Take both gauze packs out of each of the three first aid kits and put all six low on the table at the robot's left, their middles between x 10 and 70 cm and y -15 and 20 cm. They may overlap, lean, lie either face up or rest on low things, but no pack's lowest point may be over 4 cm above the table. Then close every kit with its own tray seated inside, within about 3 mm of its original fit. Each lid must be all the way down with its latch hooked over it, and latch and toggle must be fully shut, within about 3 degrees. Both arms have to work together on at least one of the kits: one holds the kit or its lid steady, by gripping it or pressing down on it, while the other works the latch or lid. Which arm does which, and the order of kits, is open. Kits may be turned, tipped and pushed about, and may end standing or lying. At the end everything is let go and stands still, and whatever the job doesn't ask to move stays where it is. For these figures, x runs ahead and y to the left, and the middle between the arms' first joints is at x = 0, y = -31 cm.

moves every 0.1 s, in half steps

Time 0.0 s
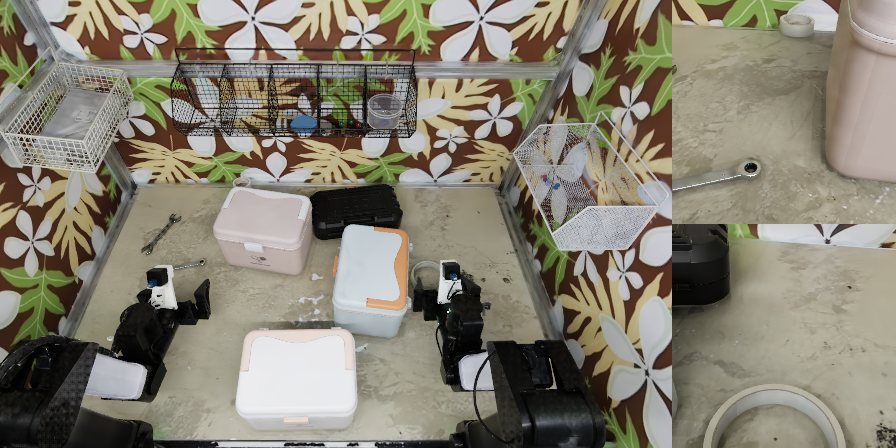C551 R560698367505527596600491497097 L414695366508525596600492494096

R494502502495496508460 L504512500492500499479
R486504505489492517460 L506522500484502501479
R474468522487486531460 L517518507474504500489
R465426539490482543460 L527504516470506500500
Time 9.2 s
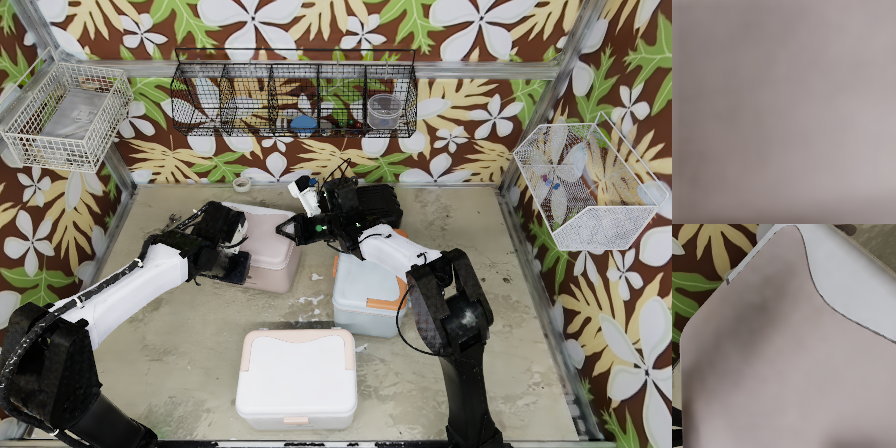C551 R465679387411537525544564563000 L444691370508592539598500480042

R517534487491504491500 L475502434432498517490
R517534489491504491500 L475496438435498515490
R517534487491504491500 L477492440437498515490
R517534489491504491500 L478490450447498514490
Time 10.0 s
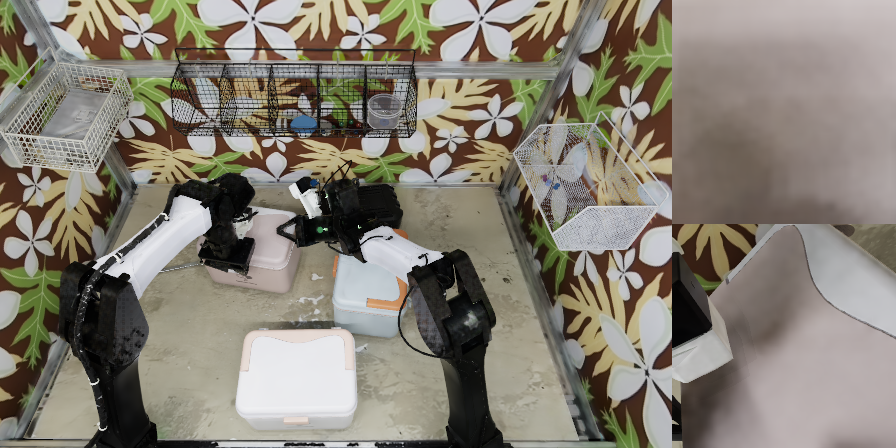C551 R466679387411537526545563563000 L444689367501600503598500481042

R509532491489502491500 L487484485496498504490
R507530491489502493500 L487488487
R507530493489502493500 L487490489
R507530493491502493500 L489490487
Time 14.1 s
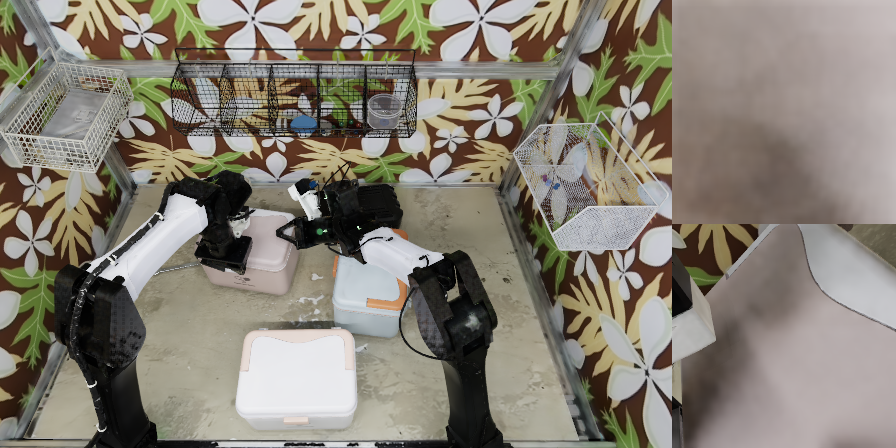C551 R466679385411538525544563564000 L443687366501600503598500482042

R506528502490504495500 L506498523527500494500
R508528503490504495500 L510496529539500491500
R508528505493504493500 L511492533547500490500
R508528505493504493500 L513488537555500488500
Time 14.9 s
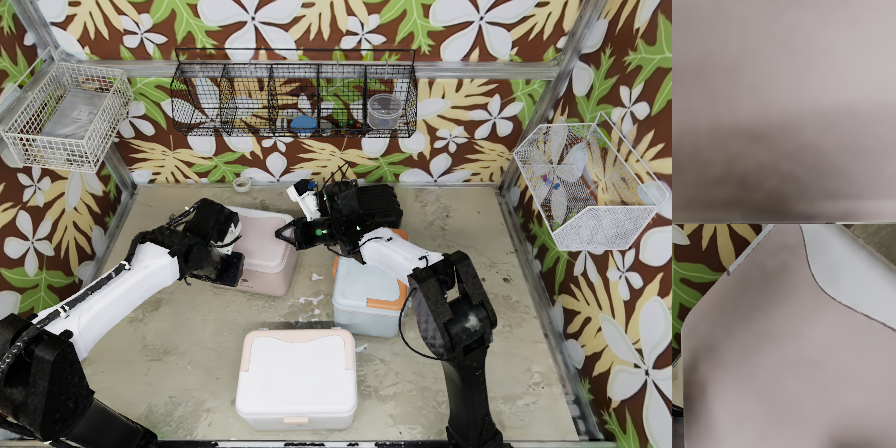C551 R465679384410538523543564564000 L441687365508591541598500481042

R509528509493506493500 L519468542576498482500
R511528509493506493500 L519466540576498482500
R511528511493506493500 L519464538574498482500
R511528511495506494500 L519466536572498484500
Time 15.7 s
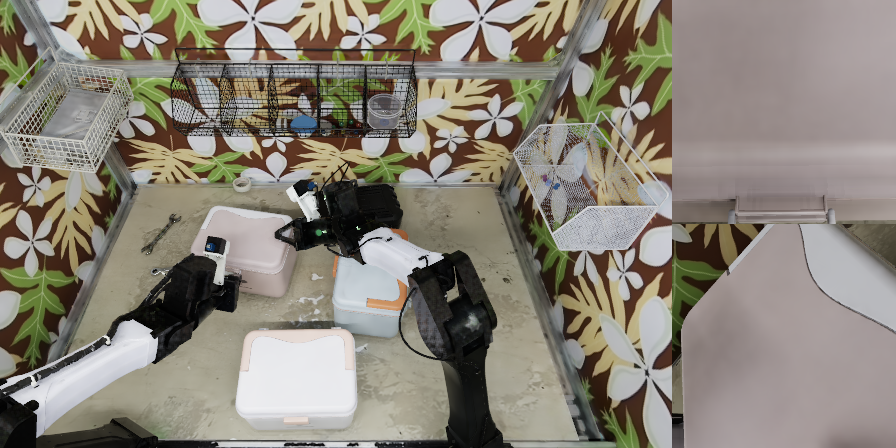C551 R465679384410538523543564564000 L441688364515560578598500481042

R511528511495508494500 L513486515535500491500
R511528511495508494500 L511488513525500494500
R511528511495508494500 L511490511518500495500
R511528511495508494500 L511490511514500497500
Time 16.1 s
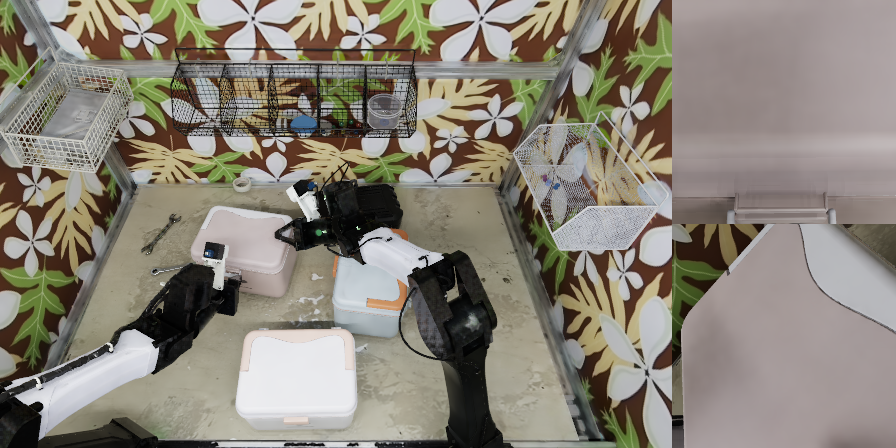C551 R465679384410538523543564564000 L441689364516555582598500481042

R511528511495508494500 L511490511514500497500
R511528511495508494500 L511490511514500497500
R511528511495508494500 L511490511514500497500
R511528511495508494500 L511488511514500497500
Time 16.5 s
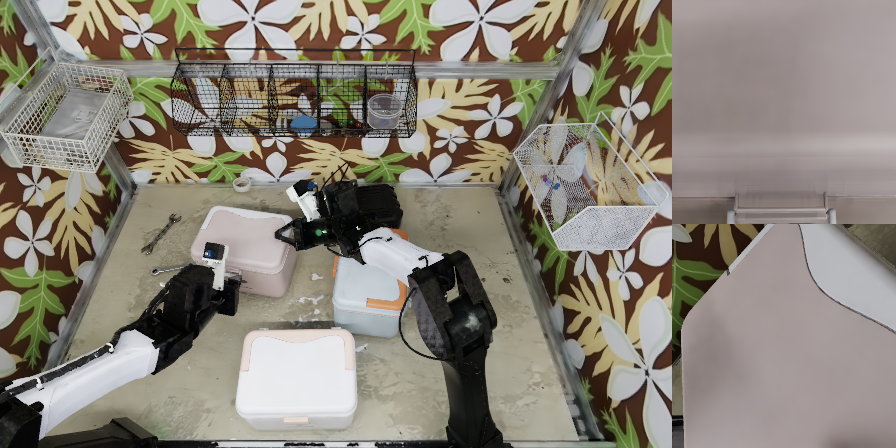C551 R465679384410538523543564564000 L441689364516554582598500481042

R511528511495508494500 L511488511512500497500
R511528511495508494500 L511488511512500497500
R511528511495508494500 L509488511510500497500
R511528511495508494500 L507486511510500497500
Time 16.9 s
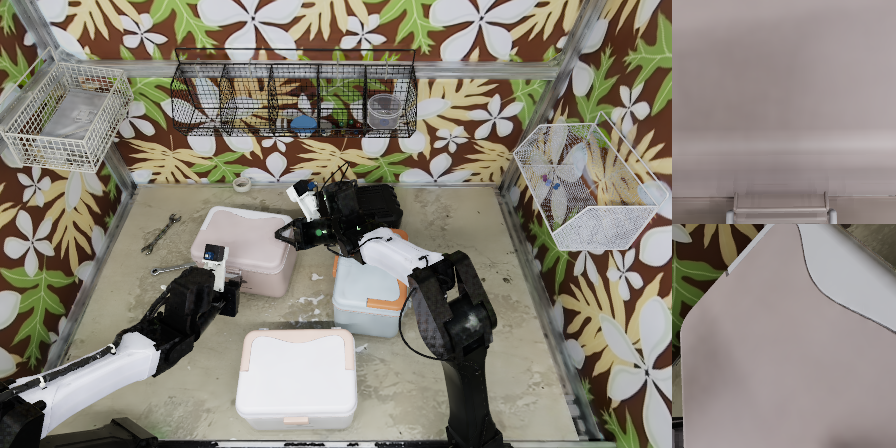C551 R465679384410538523543564564000 L441689364516553583598500482042

R511528511495508494500 L505484512508500497500
R511528511495508494500 L505482510508500497500
R511528511495508494500 L505482510508502497500
R511528511495508494500 L505482508508502499500
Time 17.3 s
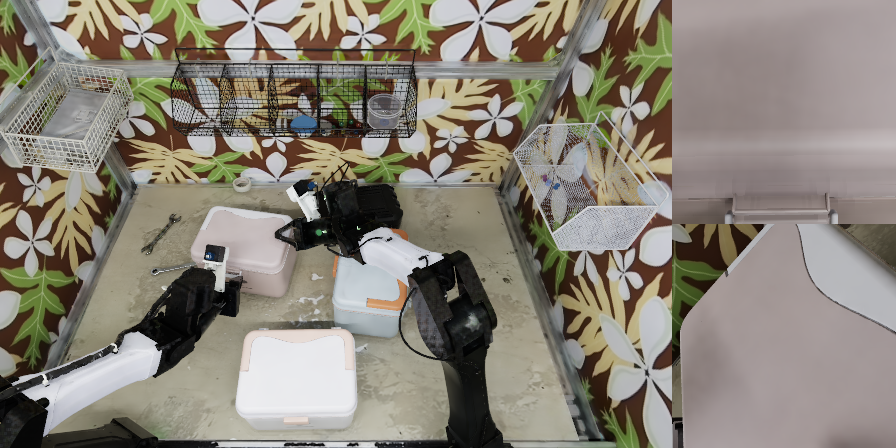C551 R465679384410538523543564564000 L441690365516553583598500482042

R511528511495508494500 L505482508508502499500
R511528511495508494500 L507482507506502498500
R511528511495508494500 L505482508506500498500
R511528511495508494500 L503480508506500498500
R511528511495508494500 L503478508506500498500
R511528511495508494500 L503478508506500497500
R511528511495508494500 L503476508506500497500
R511528511495508494500 L503476508506500497500
R511528511495508494500 L505476508506502497500
R511528511495508494500 L505476508506502497500
R511528511495508494500 L507476507506502497500
R511528511495508494500 L507476507506502497500
R511528511495508494500 L507478507506502498500
R511528511495508494500 L505478508506502498500
R511528511495508494500 L505478506506502498500
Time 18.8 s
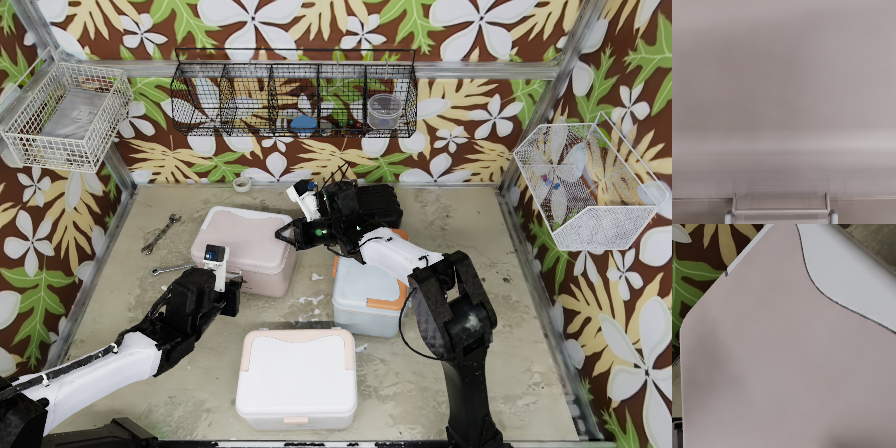C551 R465679384410538523543564564000 L441690365516553583598500482042

R511528511495508494500 L505478506506500497500
R509528511495506494500 L505482506506500497500
R509528509495506494500 L503484506504500496500
R507528507492506495500 L502488504
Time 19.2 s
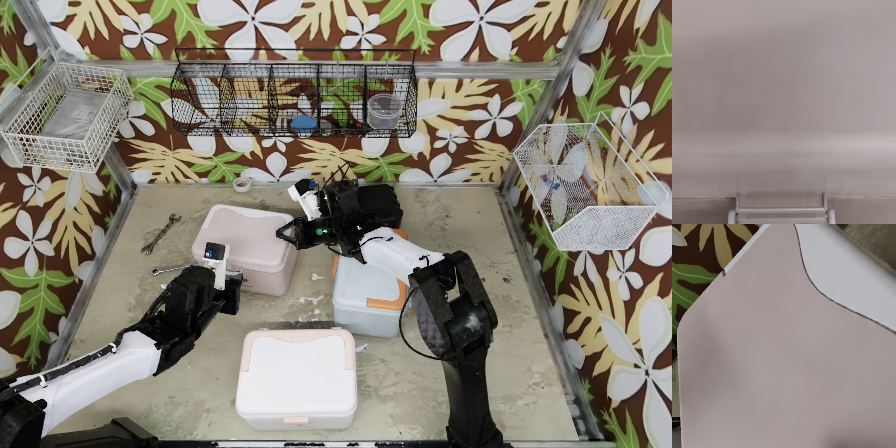C551 R466679385411538524544563563000 L442687365516551584598500481042

R508528505492504495500 L502492502
R506528502492504495500
R506528504492504495500 L500508496
R506528504492504495500 L500508496
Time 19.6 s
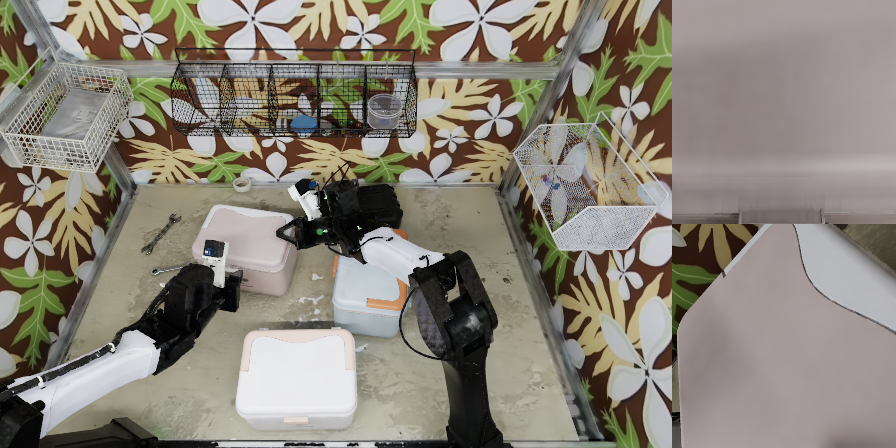C551 R466679385411538524544563563000 L442686366516550585598500481042

R506528504492504495500 L500508496
R506528504492504495500 L500508496
R506528504492504495500 L500508496
R506528504492504495500 L500508496
R506528504492504495500 L500508496
R506528504492504495500 L500508496
R506528504492504495500 L500508498
R506528504492504495500 L500510498500500498500
R506528504492504495500 L500514496
R506528504492504495500 L500518494
R506528504492504495500 L498520494
R506528504492504495500 L498522494496500502500
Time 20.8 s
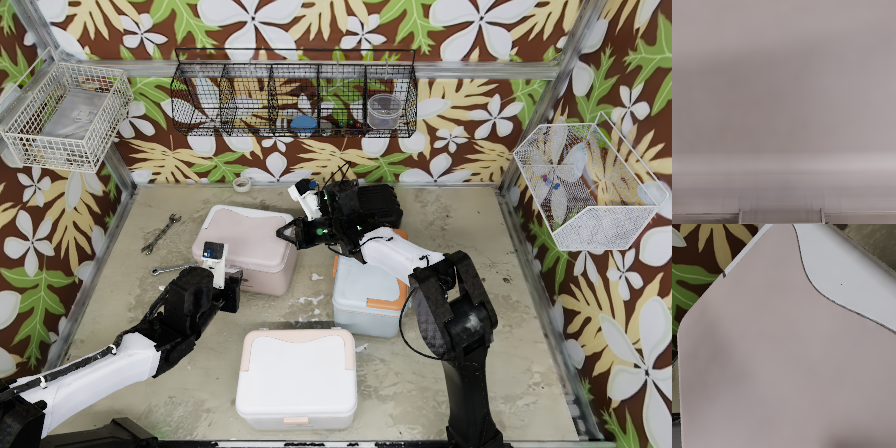C551 R466679385411538524544563563000 L442686366516548586598500482042

R506528504492504495500 L498522494494500502500
R506528504492504495500 L500522494494500502500
R506528504492504495500 L498522494494500502500
R506528504492504495500 L498522494494500502500
R506528504492504495500 L498522494494500502500
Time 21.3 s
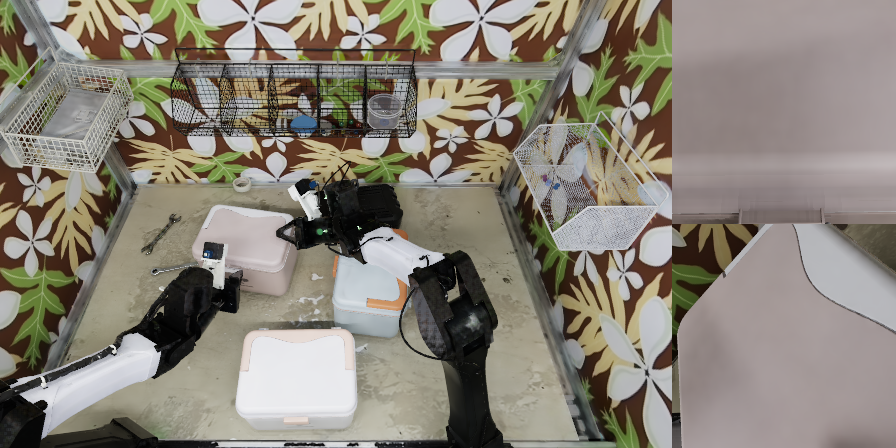C551 R466679385411538524544563563000 L442686366516547587598500482042

R506528504492504495500 L498522494492500501500
R506528504492504495500 L498520494492500501500
R506528504492504495500 L498520494492500501500
R506528504492504495500 L498520494492500501500
R506528504492504495500 L498520494492500501500
R506528504492504495500 L498520494492500501500
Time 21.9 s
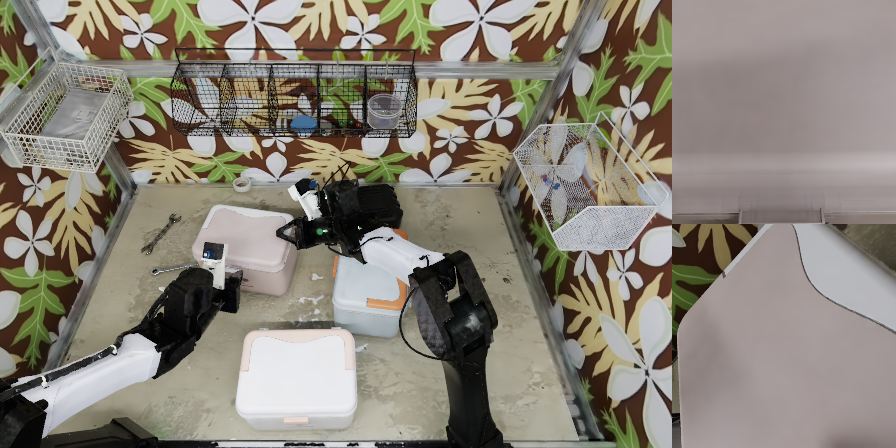C551 R466679385411538525545563563000 L442686366516547587598500482042

R506528502492504495500 L498518494492500501500
R506528502492504495500 L498518494492500501500
R506528502492504495500 L498518494492500501500
R506528502492504495500 L498518494494500502500
R506528502492504495500 L498518494494500502500
R506528502492504495500 L498518494492500501500
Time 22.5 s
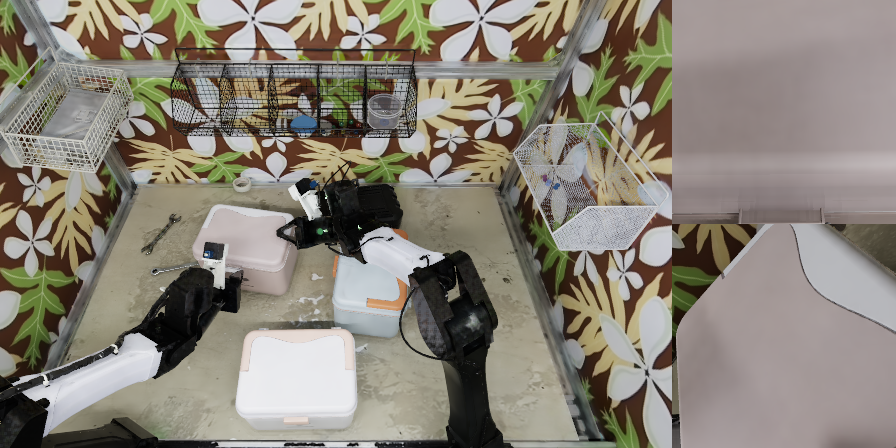C551 R466679385411538525545563563000 L442686366516547587598500482042

R504528500492502495500 L497518492492500501500
R504528500492502495500 L499518492494500502500
R504528500492502495500 L499518492494502502500
R504528500492502495500 L499520492494500502500
R504528500492502495500 L497524490494500502500
R504528500492502495500 L497526490494502502500
R504528500492502495500 L495528490492500503500
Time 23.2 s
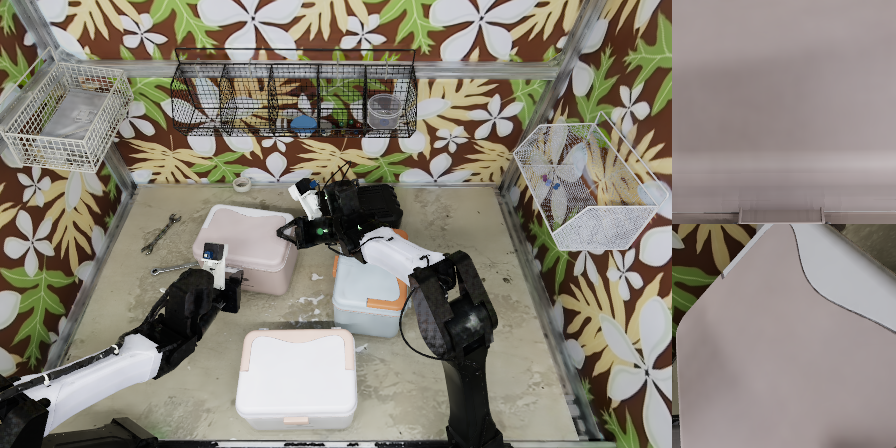C551 R466679385411538525545563563000 L442686366516546587598499482042

R504528500492502495500 L497528490492502503500
R504528500492502495500 L497528490492502503500
R504528500492502495500 L497526490492502503500
R504528500492502495500 L499522490492502503500
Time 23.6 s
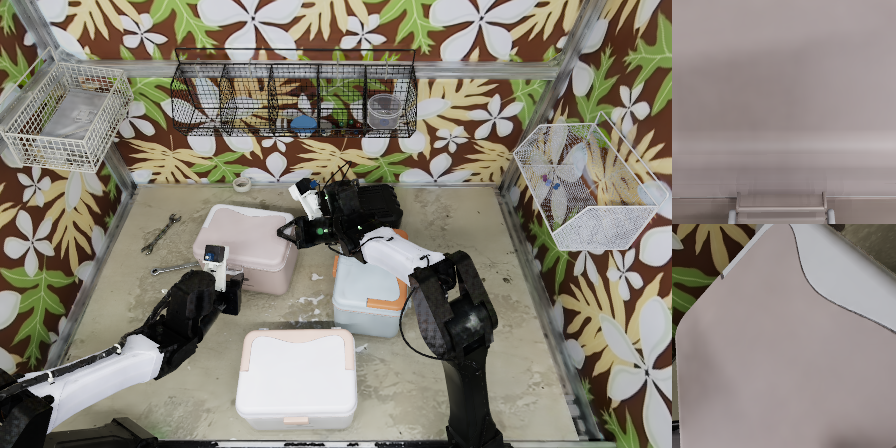C551 R466679386411538525545563563000 L442689366516548586598499482042

R504528500492502495500 L499512492494502503500
R504528500492502495500 L497508492
R504528500492502495500 L499506492
R504528500492502495500 L499506492
R504528500492502495500 L499506492
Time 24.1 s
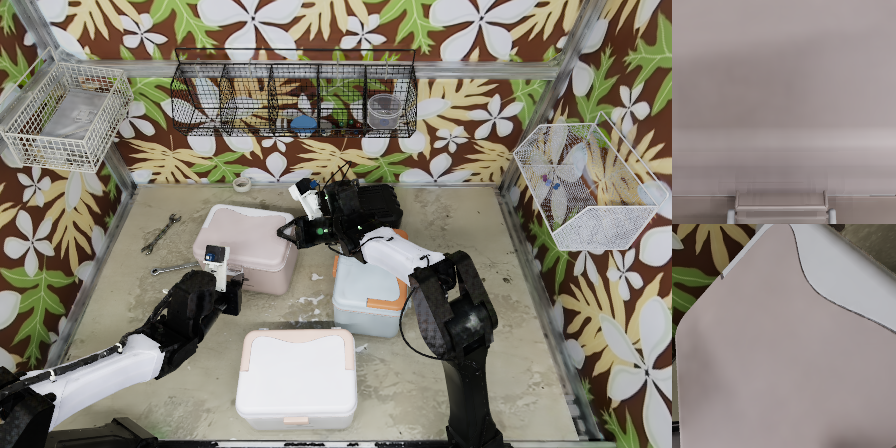C551 R466679385411538525545563563000 L442689366516548586598499482042

R504528500492502495500 L499506492
R504528500492502495500 L498506494
R504528502492504495500 L498506496
R504528502492504495500 L500504498
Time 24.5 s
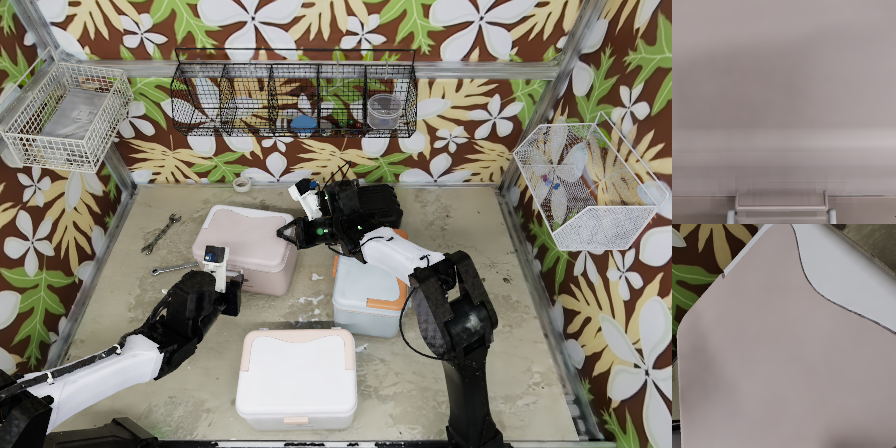C551 R466679385411538524544564563000 L442689365516549586598499482042

R504528502492504495500
R504528504492504495500
R504528504492504495500
R504528504492504495500
R504526504492504495500
R504528504492504495500
R504528504492504495500
R504528504492504495500
R504528504492504495500
R504528504492504495500 L500502498
R504528504492504495500
R504528504492504495500 L500500496
R504528504492504495500 L500498496
R504528504492504495500 L500496498
R506528504494504496500 L500494498
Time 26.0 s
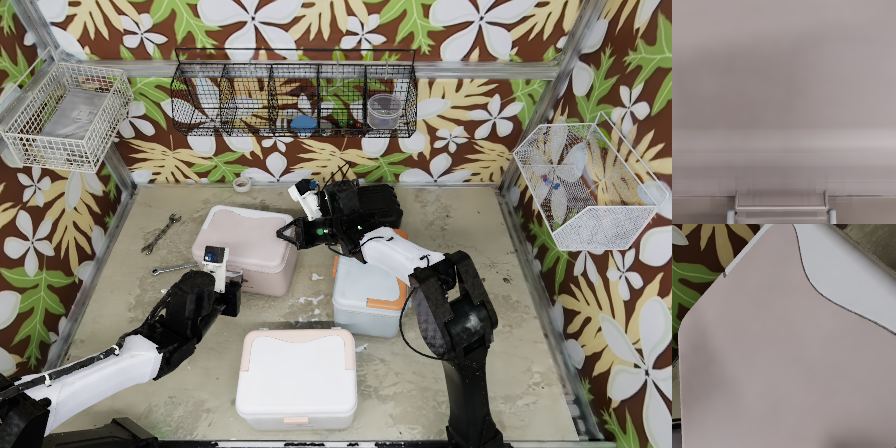C551 R466679385411538524544564563000 L442689365516549585598499482042

R505528506495506494500 L500494500
R505528506495506494500 L502494500
R505528506495506494500 L502494502
R505528508495506494500 L502494502
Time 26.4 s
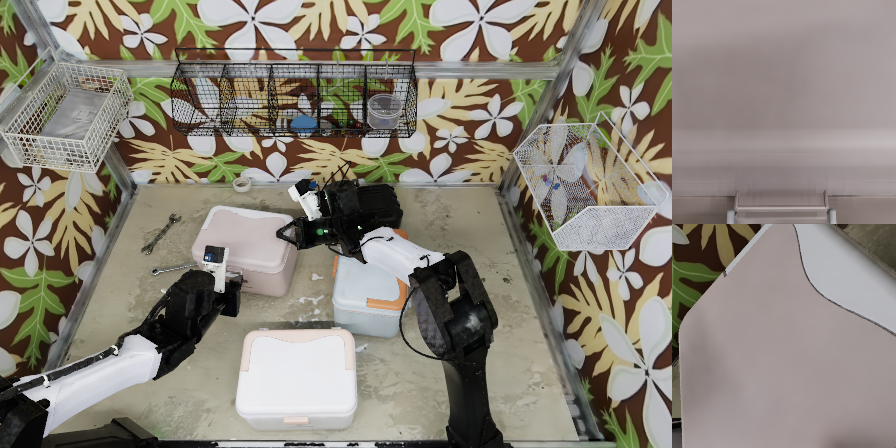C551 R466679384410538523544564563000 L442689365516550585598499482042

R505528508495506494500 L502494502
R505528508495506494500 L502494502
R505528508495506494500 L500494502
R505528508495506494500 L500494502
R505526508495506494500 L500494502
R505526508495506494500 L500494502
R505528508495506494500 L500494502
R505528508495506494500 L500494502
R505528508495506494500 L500494502
R505528508495506494500 L498494502
R505528508495506494500 L498496502
R505528508495506494500
R505528508495506494500
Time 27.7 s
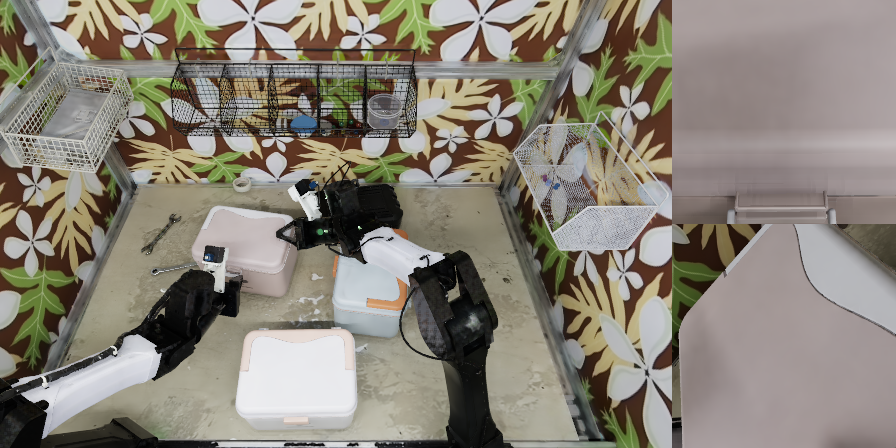C551 R466679384410538523544564563000 L441689364516550585598499482042

R505528508495506494500
R505526508495506494500 L500500500502500500522
R505526506495506494500 L498502500500500500522
R506522504493506493500 L498504498498498502515
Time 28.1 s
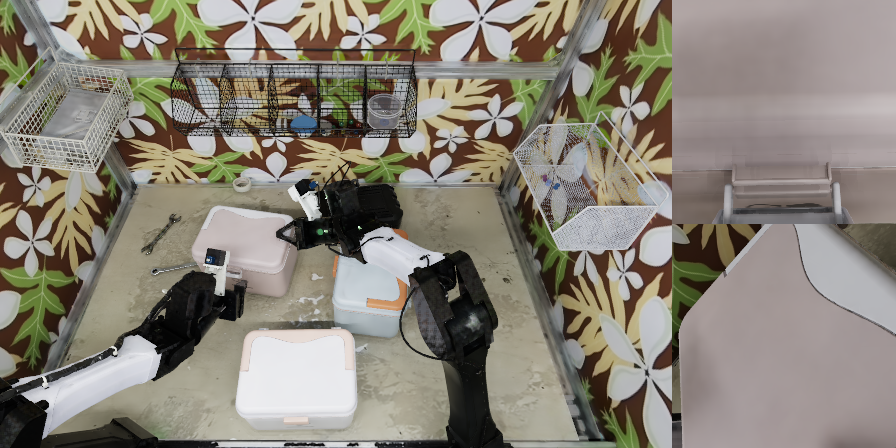C551 R466679384410538523544564563000 L441692363516554582598501481063

R506516502491506493500 L498496500498498500500
R506504498491506491500 L496486496488498503500
R504490496489506491500 L495476492478498504500
R504466496493504491500 L500442498474498502500
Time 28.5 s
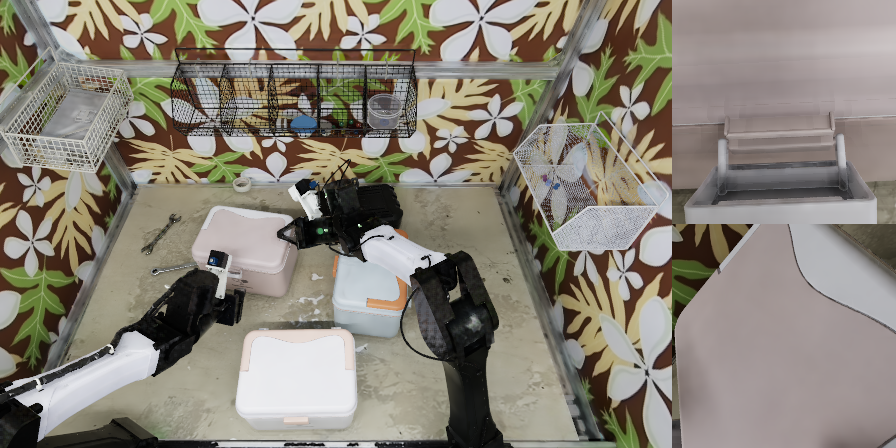C551 R467679384412542523547565560000 L440693360514564575598503479064

R502442496496502496500 L502422500472496500500
R500418502512496499540 L501422512476494498500
R496398504530490500540 L501430518482494497500
R498402506552482500540 L502458528490494497500
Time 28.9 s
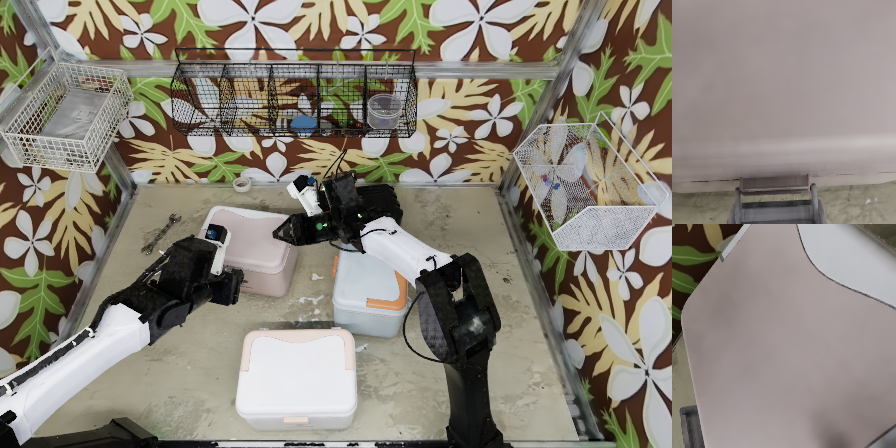C551 R468676382414548520549564559042 L442680362514572568598501478064

R499414510566476499525 L505476537496494496500
R499418510578470500518 L507488537500494496500
R501422512582468501506 L507482537506492495500
R501418512586466503500 L507478535511492493467
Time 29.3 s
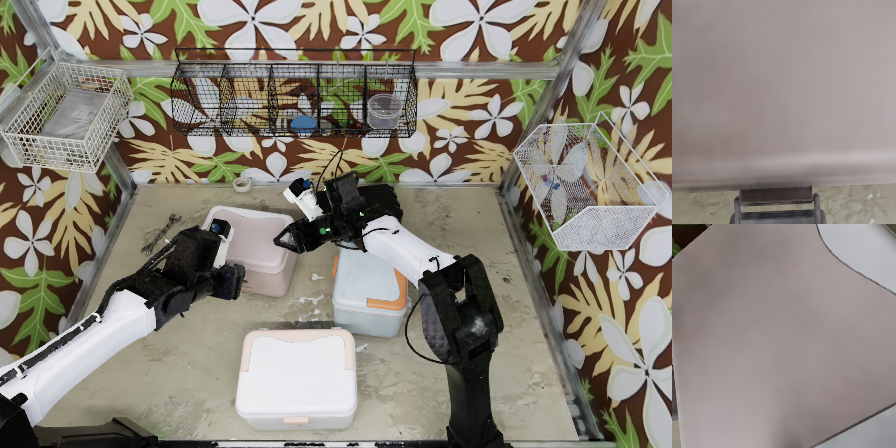C551 R470679381417552520546546576063 L442681363513576564598502478056

R495404514592462507500 L505474533513492491467
R491394513596460510500 L505480533515492491483
R489384513599458512500 L507488533515492491500
R489380513599458512500 L506496529515492491500
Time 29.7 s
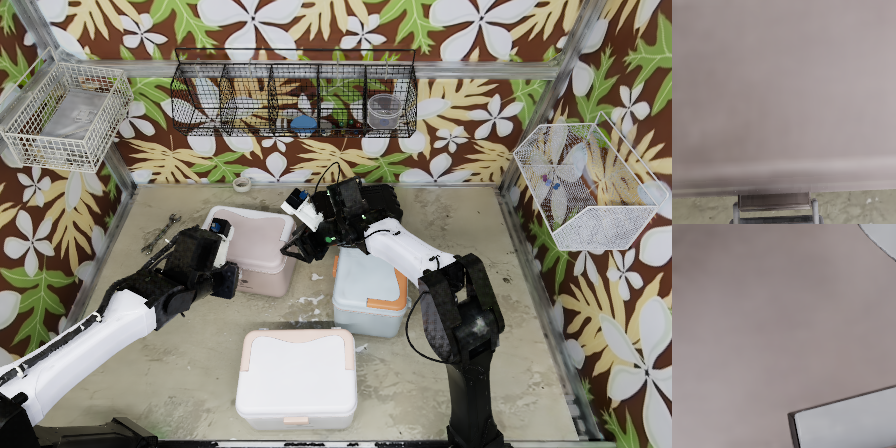C551 R473683380418554518534522591063 L442681364514575565598501478031

R489374513601456514500 L502508522513492493500
R487370513601456516500 L501512514511492493500
R487372511601456516500 L499508510511492493500
R485370509601456516500 L499504510511494493500
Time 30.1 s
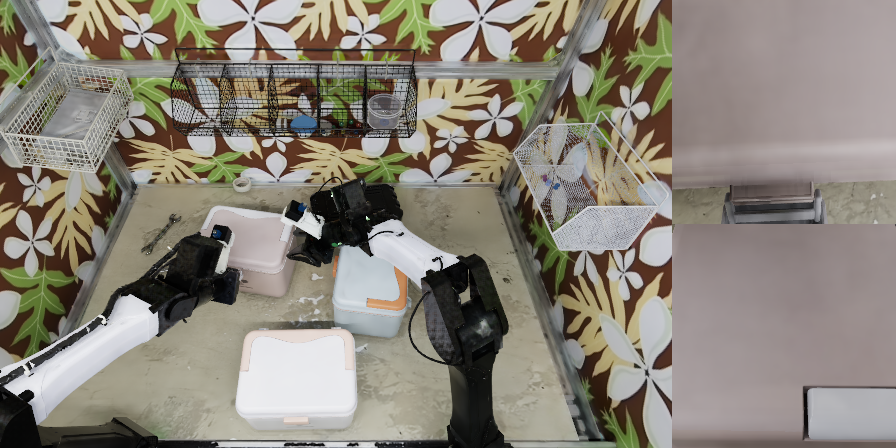C551 R475684380418554518517494598063 L442686363514575564598501478031

R485368511601454518500 L501500512513494493500
R485366511601454518500 L503492516515494493500
R485366511601454518500 L502488520515492493500
R485370509601454518500 L502482522514492495500
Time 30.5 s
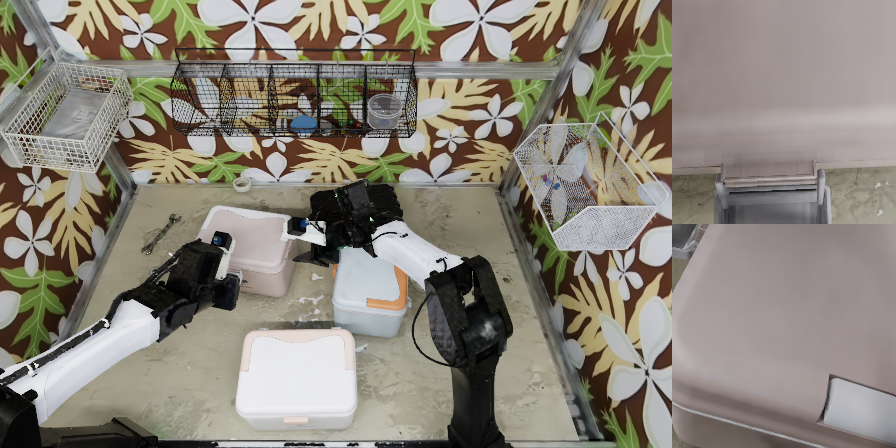C551 R477683379417553517498466594063 L441689361514576563598501478031

R483370509601454518500 L500478524514492495500
R481372510601454518500 L500478524514492495525
R481376512601454520500 L500478524514492495525
R483384513595456520500 L502478524514492495513
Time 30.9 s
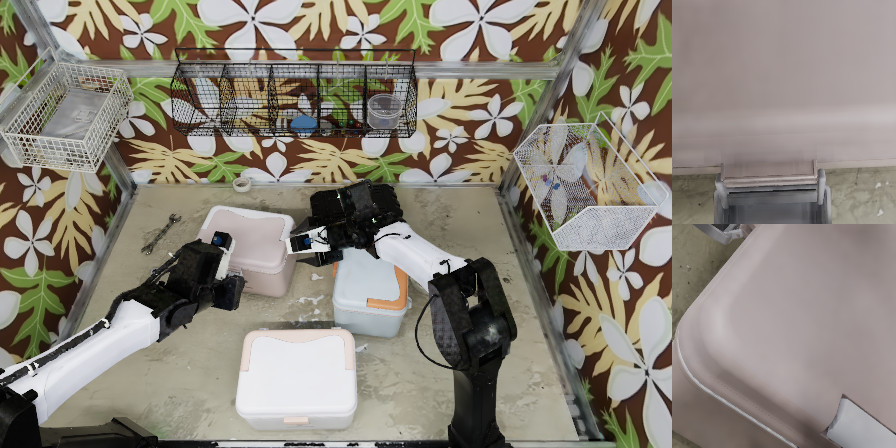C551 R476681378415550515480441578063 L441689361514576564598501478056

R485394513589460519500 L500478524514492495500
R487402517573470520500 L500480522512492495500
R489408517559478521500 L501484516508494495500
R488410519546486522500 L501490510506496497500
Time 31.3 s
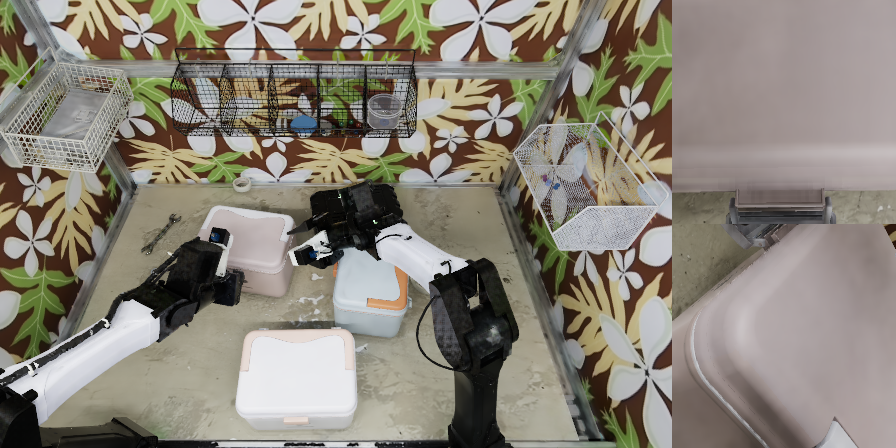C551 R476680378413547513471427562063 L441687364513573568598500481056

R490412519540490521500 L502494504
R490412521534492521500
R492412521532492521500
R492414521530494521500
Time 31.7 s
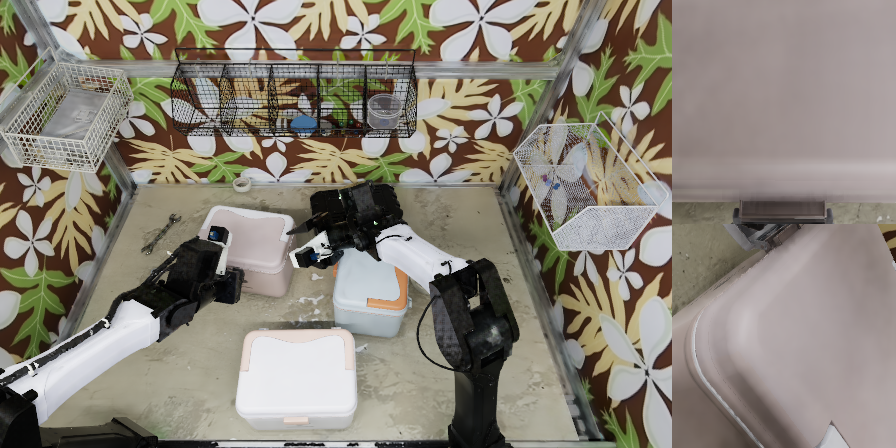C551 R476679378412546513470425559063 L441686365513571569598500483056

R492414521530494521500
R490416519529496518500
R485420515527494518500
R481428510525494516500
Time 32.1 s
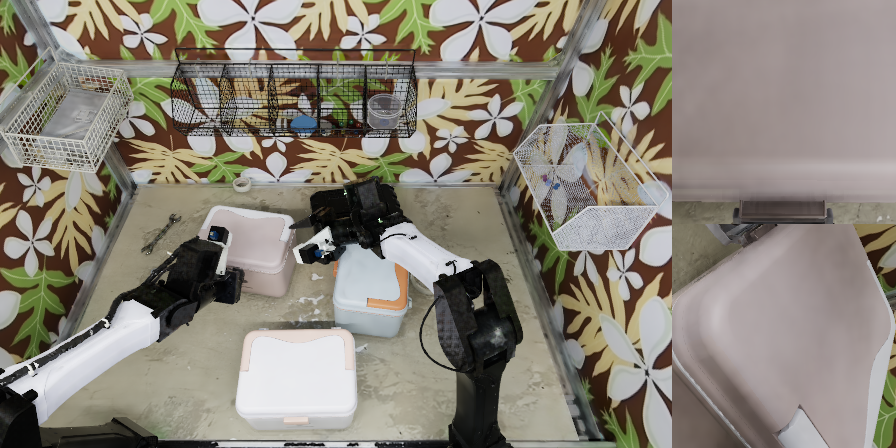C551 R477675379410541515473421555063 L441686365512571569598500483056

R481442509521494514500
R487464507513496509500
R492484503506498504500
R496498502
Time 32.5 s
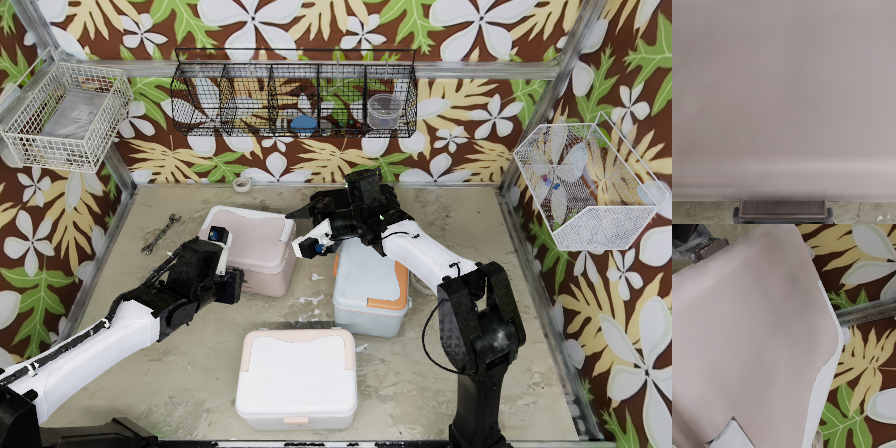C551 R475668381408535517476415548063 L441686365512571569598500483056

R498504502
R500506502
R500506502
R500508500
R500508500
R500508500
R500508500
R500508500
R500508500
R502508500 L502500504
R502508500 L502500506
R500508500 L503498512
R500508500 L505498516
R500506500 L504498520
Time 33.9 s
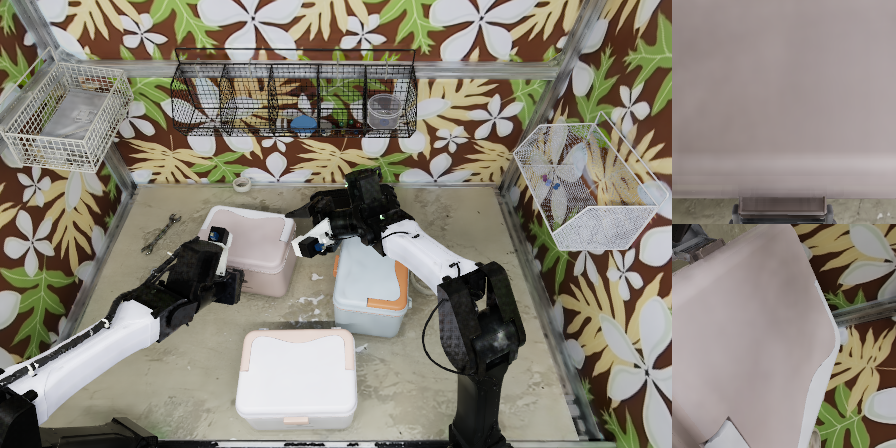C551 R475668381408535517477415548063 L441687364512572568598500482056

R500508500 L506498525
R500506500 L506492525
R500506500 L508488523
R500506500 L508486521
